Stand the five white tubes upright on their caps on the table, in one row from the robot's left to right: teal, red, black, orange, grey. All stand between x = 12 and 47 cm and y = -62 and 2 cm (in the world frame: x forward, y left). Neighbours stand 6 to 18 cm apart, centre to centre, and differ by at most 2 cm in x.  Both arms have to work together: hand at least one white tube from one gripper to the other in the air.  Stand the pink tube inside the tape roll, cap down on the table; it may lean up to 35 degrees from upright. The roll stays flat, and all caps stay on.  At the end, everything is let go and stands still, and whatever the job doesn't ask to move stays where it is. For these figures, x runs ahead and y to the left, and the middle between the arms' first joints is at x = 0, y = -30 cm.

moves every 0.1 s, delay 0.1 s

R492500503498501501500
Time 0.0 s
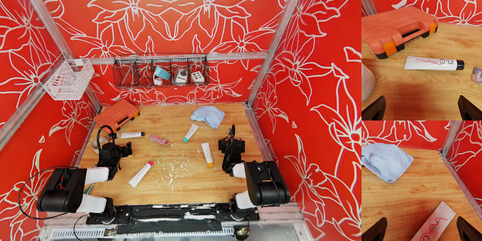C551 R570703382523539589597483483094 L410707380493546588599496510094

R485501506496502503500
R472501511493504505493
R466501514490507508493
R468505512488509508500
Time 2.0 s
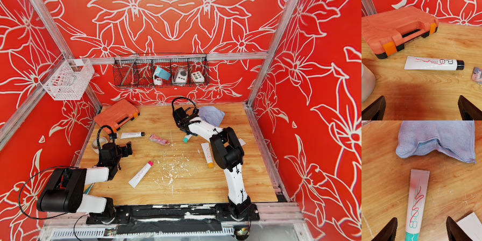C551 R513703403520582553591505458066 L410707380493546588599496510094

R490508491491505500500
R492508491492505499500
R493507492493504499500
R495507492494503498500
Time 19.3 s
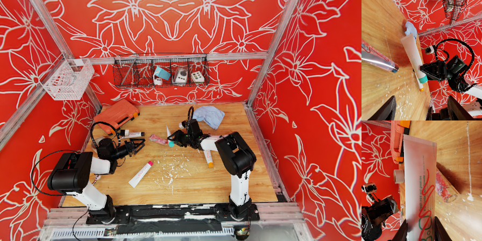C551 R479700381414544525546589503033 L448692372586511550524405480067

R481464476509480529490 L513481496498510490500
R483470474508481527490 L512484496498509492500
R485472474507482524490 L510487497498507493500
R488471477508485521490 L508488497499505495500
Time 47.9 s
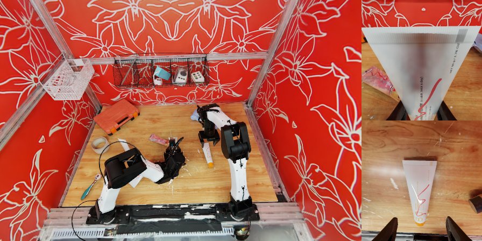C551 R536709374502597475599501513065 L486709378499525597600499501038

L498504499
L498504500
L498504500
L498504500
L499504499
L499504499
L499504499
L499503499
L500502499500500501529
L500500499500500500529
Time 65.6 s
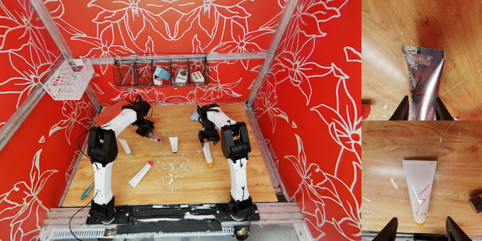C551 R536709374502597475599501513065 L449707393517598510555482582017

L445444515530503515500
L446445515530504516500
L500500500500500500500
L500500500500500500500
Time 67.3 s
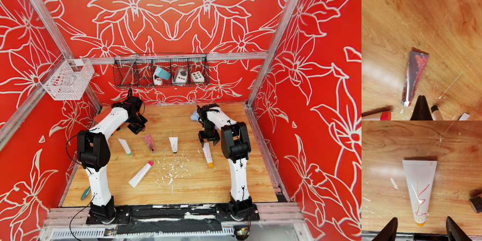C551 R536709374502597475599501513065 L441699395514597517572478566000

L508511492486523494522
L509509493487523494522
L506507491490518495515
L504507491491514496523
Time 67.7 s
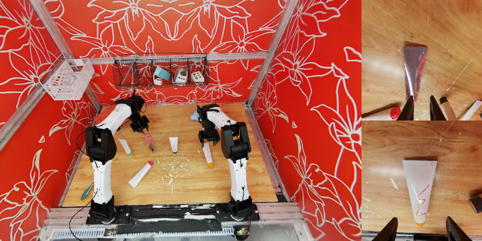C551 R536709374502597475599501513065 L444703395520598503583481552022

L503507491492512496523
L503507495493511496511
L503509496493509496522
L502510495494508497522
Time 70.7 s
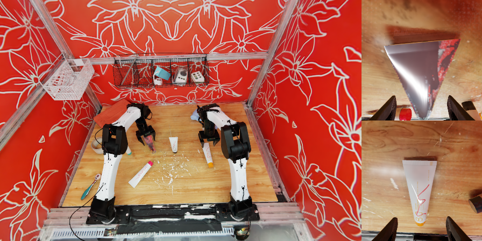C551 R536709374502597475599501513065 L447721387520593469590495543066

L504515493498500503500
L504515493499500503500
L503514493498500503500
L503511494499500503489
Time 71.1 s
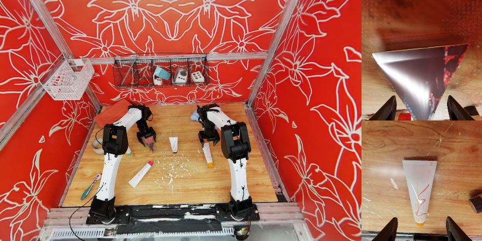C551 R536709374502597475599501513065 L447724386519593468590496543066

L503506497500500502489
L502506496500500502494
L502505495
L502504495
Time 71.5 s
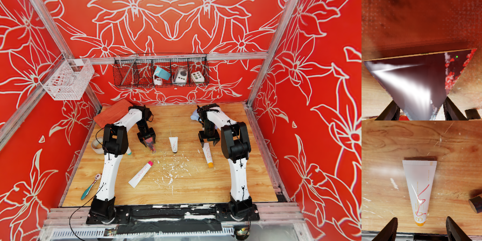C551 R536709374502597475599501513065 L448725386520593468590496543056

L502504495
L502504495499500502460
L502504495499500502460
L504504498500500501461
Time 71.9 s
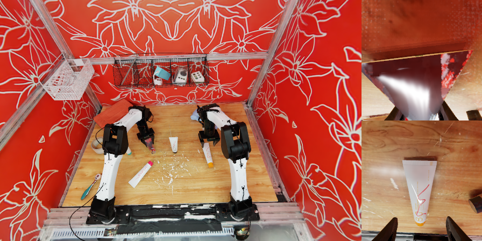C551 R536709374502597475599501513065 L447725385518593467590498544039

L504504498500501501464
L504503498500501500464
L504503498500501500465
L504504498
L504504498
L504503498
L504503498
L504503498
L504503498
L504503498
L504503498
L503498500503501501490
L502492501506501502490
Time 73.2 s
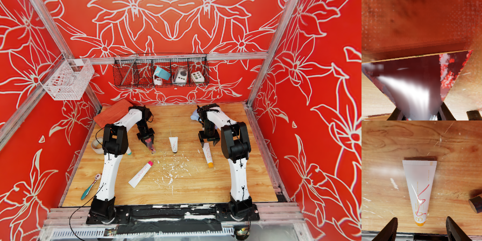C551 R536709374502597475599501513065 L447725385518593467590498544037

L496478508513500504490
L491464515518500505490
L483452522524500506490
L476442529528500506490
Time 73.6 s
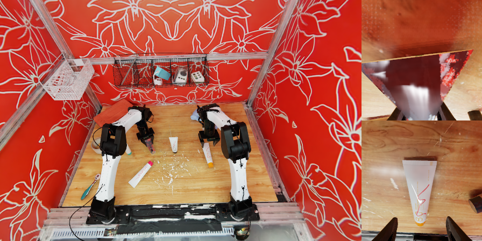C551 R536709374502597475599501513065 L446722386515596475590497543037

L470440530530499507490
L466442531531499507490
L460448529530499508490
L458451529530500508490
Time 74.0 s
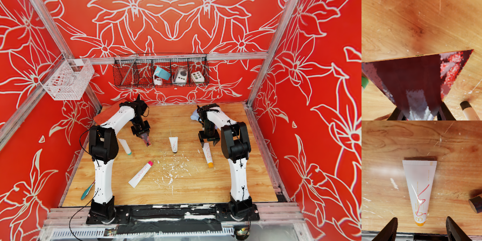C551 R536709374502597475599501513065 L440708391509600499591492541037

L458451529531500509490
L459450528533501509490
L458449527534501509490
L457448527534501509490
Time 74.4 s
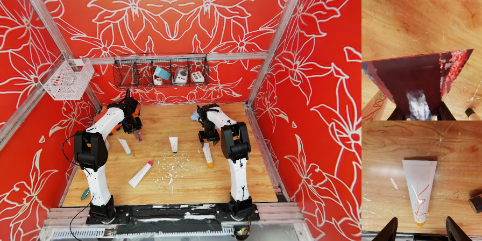C551 R536709374502597475599501513065 L429699395501598521591490539037

L456448528535501509490
L455448527536502510490
L455449524536502511490
L455447523537502511490
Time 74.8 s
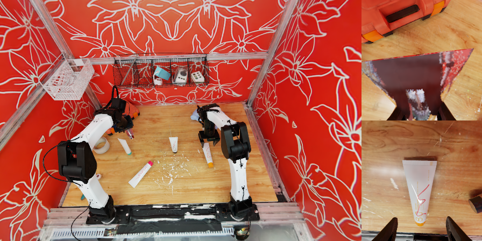C551 R536709374502597475599501513065 L417691396495590544593488535037

L454446522538503511490
L453445521538503512490
L452446518538504512490
L453445516539506512490
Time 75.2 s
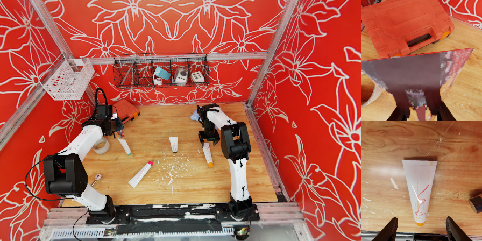C551 R536709374502597475599501513065 L403686396488577563594488531037

L468449517532506510490
L469449514532507511490
L467449511534508512490
L471454506530507511490
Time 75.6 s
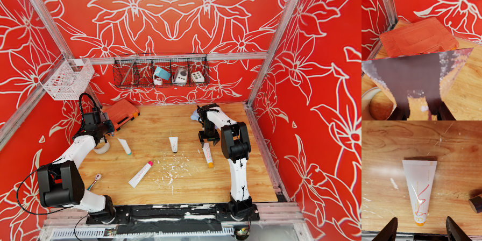C551 R536709374502597475599501513065 L392684396486562577596489526037

L465457502529507512490
L467457501530509514490
L467460497530510514490
L468468493527511515490
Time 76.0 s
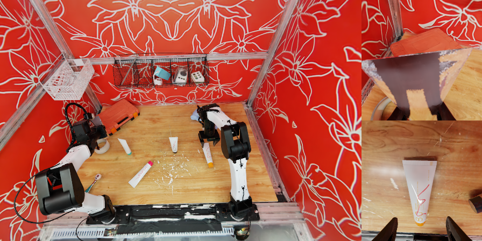C551 R536709374502597475599501513065 L379686391485549586597491522037

L475470495525512516490
L480474496522513516490
L486475499519511514490
L491479503516509513490
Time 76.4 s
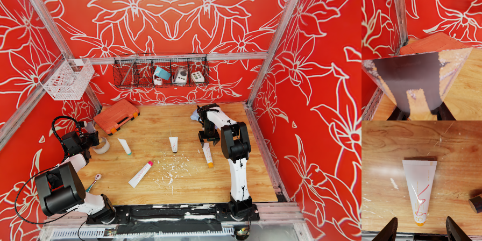C551 R536709374502597475599501513065 L372689387488540591599495515037

L495481506515508512490
L496483506513506511490
L494484505512504509490
L493481505512503509490
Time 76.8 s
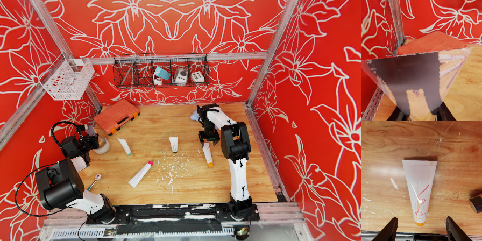C551 R536709374502597475599501513065 L372693386493537593600497509037

L492477505512502509490
L492478505511502508490
L492479505511501508490
L492482505510501508490
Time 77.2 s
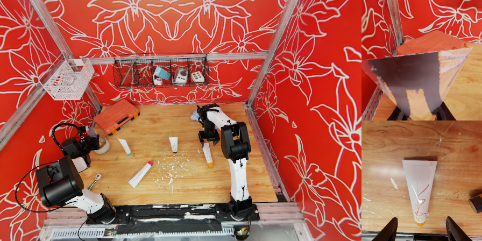C551 R536709374502597475599501513065 L372694386494535593600498507037

L493484504510501507490
L493481505510501507490
L493477505510501508490
L492474505510501508490
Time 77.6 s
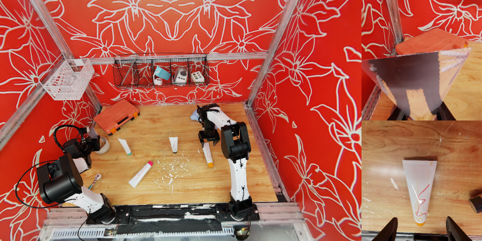C551 R536709374502597475599501513065 L372697386494536593600498507037

L492474505510501507490
L493475505510500507490
L493475505510500507490
L494477505509500507490
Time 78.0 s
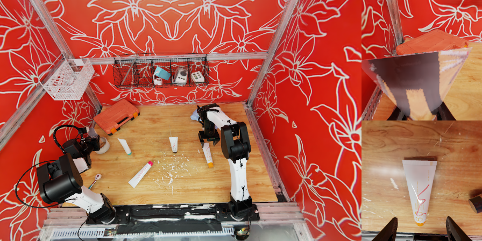C551 R536709374502597475599501513065 L371696387494534594600499507037

L495481503507500505490
L497485502505500504490
L498489502504500502490
L499492501
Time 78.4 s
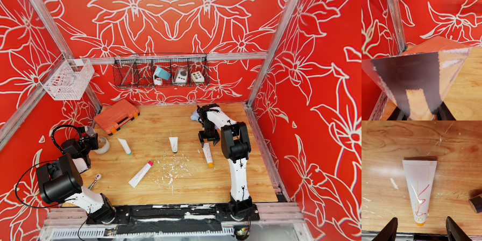C551 R536709374502597475599501513065 L370692387493529596600503507037

L500494501
L500497500
L500498500
hold
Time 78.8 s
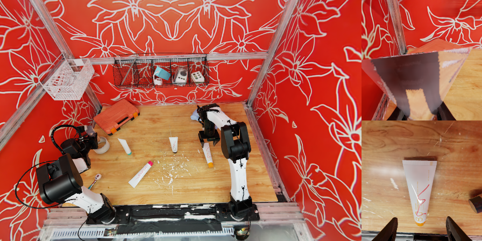C551 R536709374502597475599501513065 L370690388492526596600504507037

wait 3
L500509500
L499517500
L499529501
L500541499497500499490
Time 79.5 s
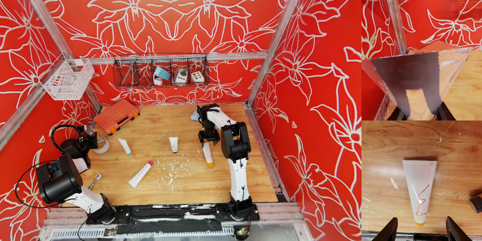C551 R536709374502597475599501513065 L369691388492524597600506507037

L501536498497500498490
L501527498
L500519500
L500519500
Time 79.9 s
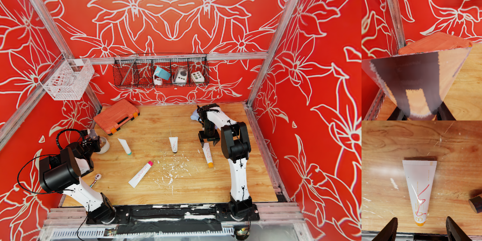C551 R536709374502597475599501513065 L369700388492527596600504507037

L501521498
L502519498
L502517497
L502517497
